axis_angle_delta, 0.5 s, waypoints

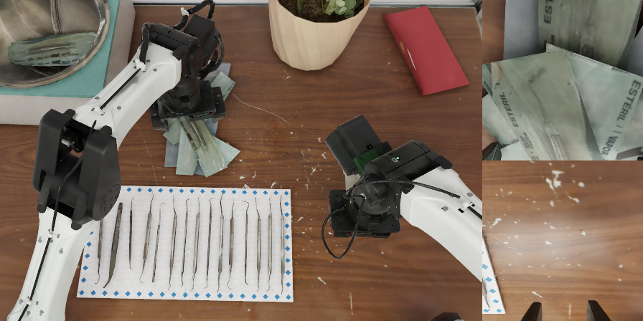R 205 -198 88, -1 0 -100, -3 -100 0, 35. L 442 87 20, 0 -2 -100, 19 -98 2, 92. Camera -2 -1 850, 40 -1 -92, -1 -100 1

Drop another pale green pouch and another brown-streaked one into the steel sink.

right position: 0.0 0.0 0.0; gripper: 3.6
left position: 0.0 0.0 -1.0; rotation: 0.39 0.92 0.01 0.5; gripper: 0.3
